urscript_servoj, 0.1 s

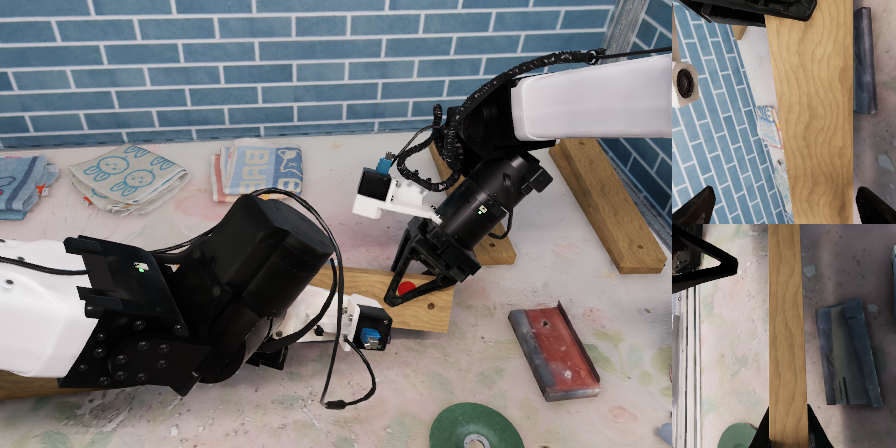R joints 18 114 82 -65 -45 -61, 289 -86 99, -30 65 -70, 89 -7 -45, 18. L joints -62 82 44 -5 -38 65, 265 32 148, 82 -22 -53, -49 22 -84, 93. Camera -124 1 561, 75 -4 -66, -3 -100 3
servoj([0.3150, 1.9816, 1.4274, -1.1383, -0.7768, -1.0657]) # right
rq_move(206) # right
servoj([-1.0742, 1.4311, 0.7718, -0.0877, -0.6600, 1.1349]) # left
rq_move(3) # left

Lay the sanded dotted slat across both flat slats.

servoj([0.3071, 1.9750, 1.4759, -1.1938, -0.8687, -1.0661]) # right
rq_move(255) # right
servoj([-1.0633, 1.4368, 0.7833, -0.0528, -0.6566, 1.1490]) # left
rq_move(1) # left
